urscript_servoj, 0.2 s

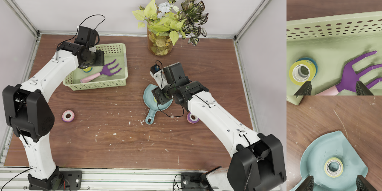R joints 25 96 68 -33 -5 -9, 367 -117 99, 40 28 -87, 57 -82 0, 55. L joints -16 127 108 -44 -9 -16, 529 192 88, 47 3 -88, 5 -100 -1, 60. Camera 67 -39 777, 38 0 -93, 2 -100 1
servoj([0.4279, 1.6788, 1.1863, -0.5736, -0.0804, -0.1508]) # right
rq_move(110) # right
servoj([-0.2748, 2.2176, 1.8778, -0.7650, -0.1505, -0.2769]) # left
rq_move(97) # left

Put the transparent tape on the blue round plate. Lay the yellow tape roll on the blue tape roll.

servoj([0.4298, 1.6800, 1.1845, -0.5730, -0.0787, -0.1495]) # right
servoj([-0.2762, 2.2017, 1.8727, -0.7648, -0.1507, -0.2771]) # left
rq_move(94) # left
